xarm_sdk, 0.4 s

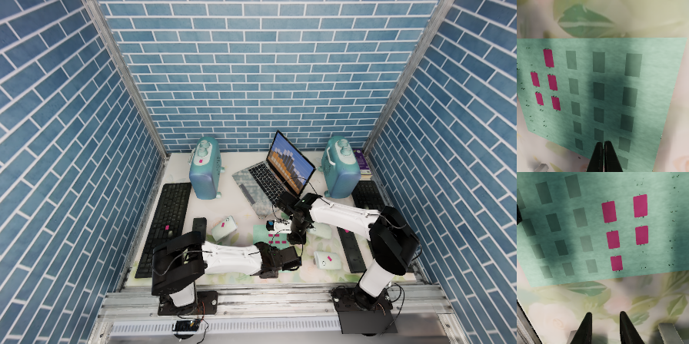R 203 -81 65, -6 8 -99, 98 -18 -7, 24. L 137 17 39, 40 -9 -91, -91 -1 -40, 0. Camera -129 64 884, 64 -1 -77, -2 -100 0
right.set_servo_cartesian([203.0, -81.4, 65.3, -175.8, -4.0, 79.3])
right.set_gripper_position(221)
left.set_servo_cartesian([137.2, 16.7, 39.0, -156.1, -4.8, -91.5])
left.set_gripper_position(0)

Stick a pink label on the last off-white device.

right.set_servo_cartesian([212.7, -59.9, 38.2, -180.1, -0.9, 86.5])
right.set_gripper_position(228)
left.set_servo_cartesian([137.5, 27.0, 25.1, -155.2, -1.1, -90.5])
